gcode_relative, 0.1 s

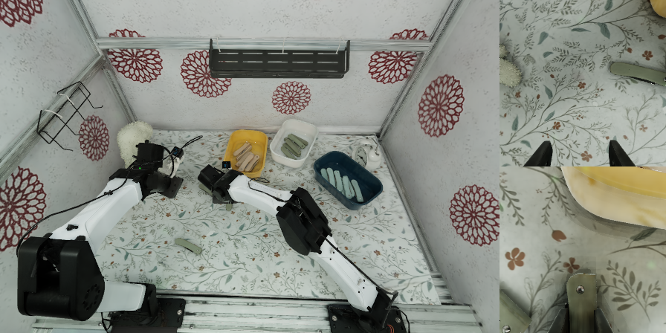R 393 107 15, 49 2 -87, 6 -100 1, 22. L 357 287 137, 56 -2 -83, -34 -92 -21, 45. Camera -102 6 792, 63 3 -77, 3 -100 -1

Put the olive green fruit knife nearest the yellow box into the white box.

T1 G91 G1 X-1.5 Y-1.7 Z2.6 A-0.4 B0.0 C0.0 S0.0
T2 G91 G1 X0.0 Y0.0 Z0.0 A0.0 B0.0 C0.0 S46.0
